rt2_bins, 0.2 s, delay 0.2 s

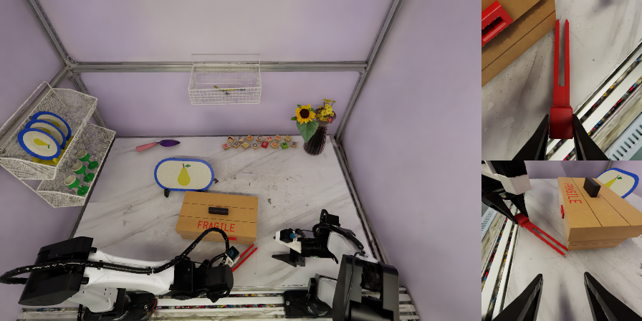R 156 -191 72, 20 84 -50, 98 -19 7, 58. L 73 -6 45, 30 -32 -90, -73 -68 0, 29. Camera -125 -61 881, 63 -2 -77, -2 -100 0

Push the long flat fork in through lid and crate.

0 128 128 128 128 128 128 93 126 129 129 128 128 129 202
